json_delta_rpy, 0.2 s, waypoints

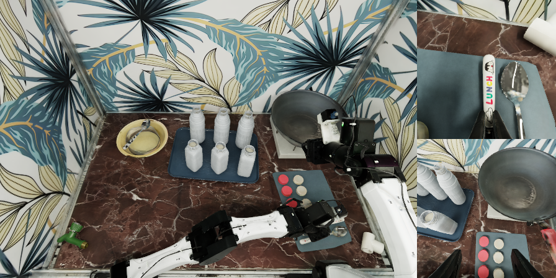R 343 -280 287, 73 11 -67, 14 -99 0, 58. L 188 -366 24, 20 -73 -65, -97 -25 -1, 10. Camera -97 51 884, 61 -1 -79, 0 -100 1

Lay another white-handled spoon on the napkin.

{"right": {"position": {"x": 0.2, "y": 0.2, "z": 0.2}, "rotation": {"roll": 0.1, "pitch": -0.1, "yaw": 0.0}, "grip": 0.64}, "left": {"position": {"x": -0.2, "y": 0.6, "z": 2.9}, "rotation": {"roll": 0.3, "pitch": 0.4, "yaw": 0.5}, "grip": 0.30}}
